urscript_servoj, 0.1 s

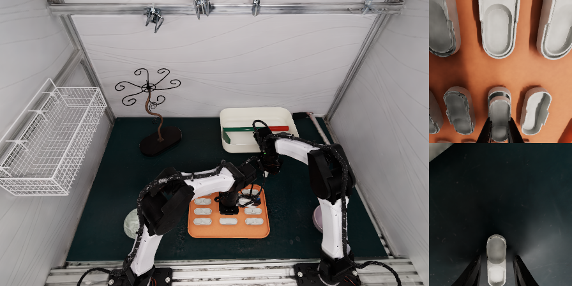R joints 20 124 89 -49 9 51, 414 -184 15, 16 -12 -98, -52 -85 2, 37. L joints -53 117 82 -56 0 39, 227 10 31, 0 0 -100, -100 2 0, 18. Camera -142 77 865, 65 -3 -76, -3 -100 1
servoj([0.3565, 2.1620, 1.5577, -0.8526, 0.1650, 0.8906]) # right
rq_move(154) # right
servoj([-0.9195, 2.0340, 1.4309, -0.9737, -0.0020, 0.6726]) # left
rq_move(206) # left

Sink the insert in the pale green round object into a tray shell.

servoj([0.3565, 2.1620, 1.5576, -0.8518, 0.1650, 0.8906]) # right
rq_move(157) # right
rq_move(216) # left
